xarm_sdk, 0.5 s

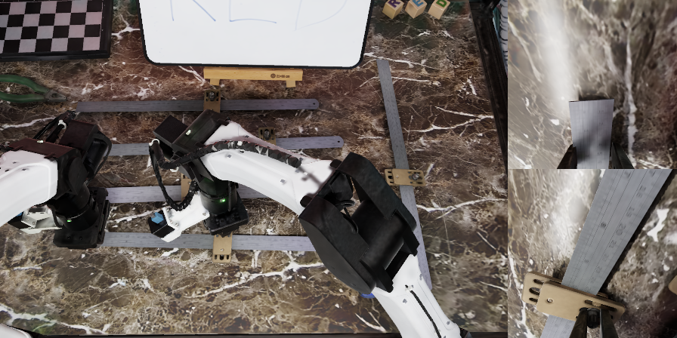R 225 21 26, -26 -4 -96, 90 36 -26, 8. L 213 244 16, -16 0 -99, 99 -4 -16, 27. Camera 3 -14 839, 38 -2 -93, -1 -100 2
right.set_servo_cartesian([224.5, 21.1, 26.3, -165.0, -3.2, 111.1])
right.set_gripper_position(73)
left.set_servo_cartesian([212.5, 243.7, 16.3, -171.0, 0.5, 87.6])
left.set_gripper_position(250)

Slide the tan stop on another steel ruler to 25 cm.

right.set_servo_cartesian([225.6, 24.4, 25.6, -169.1, 11.7, 49.8])
right.set_gripper_position(0)
left.set_servo_cartesian([211.6, 244.0, 14.3, -170.9, 0.1, 88.5])
left.set_gripper_position(0)
